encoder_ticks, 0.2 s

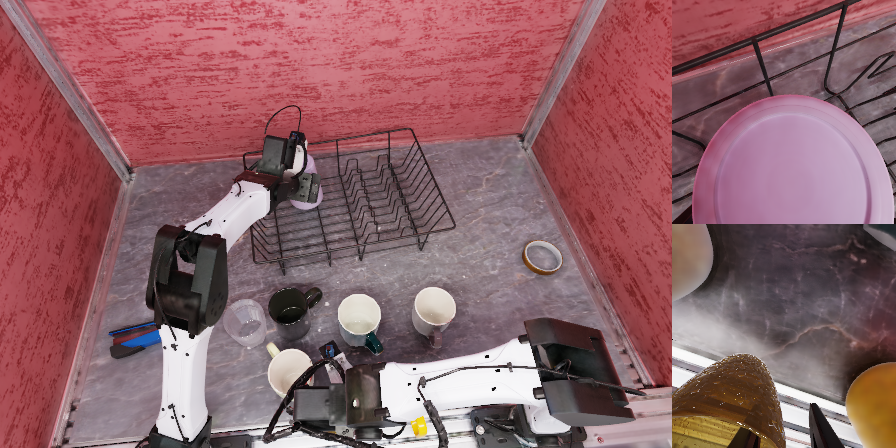R joints 85 102 67 -54 9 61, 53 7 60, 17 1 -99, 40 -91 6, 32. L joints -21 129 103 -20 0 0, 560 86 108, 65 -25 -72, -36 -93 0, 86. Camera -82 43 854, 56 -4 -83, -9 -100 -2
3018,3204,2815,1434,2146,2743,32,1810,3510,3222,1823,2046,2048,86

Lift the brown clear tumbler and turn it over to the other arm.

3023,3210,2804,1469,2144,2738,7,1805,3447,3276,1781,2045,2048,86
